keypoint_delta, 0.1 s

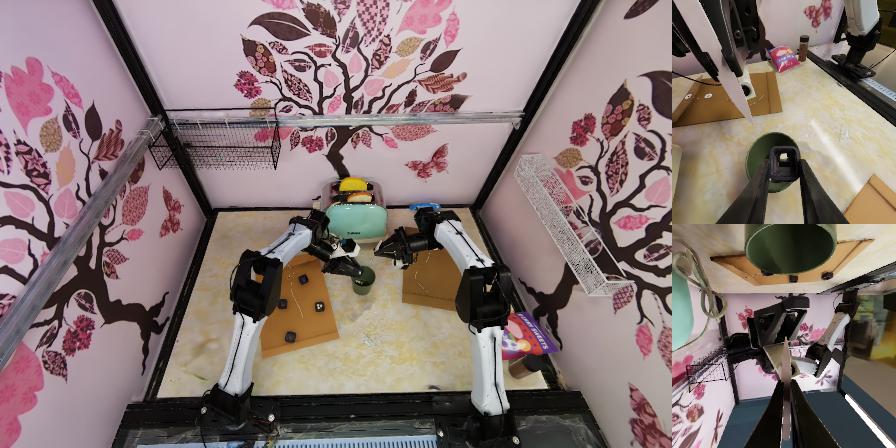R 128 702 493, -97 19 -13, 13 -3 -99, 9. L 55 777 476, 84 45 -30, -35 2 -94, 30. Camera 907, 0 76 65, 100 0 0

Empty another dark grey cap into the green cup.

R486495496502505484501506502 L511498504502493500497496479
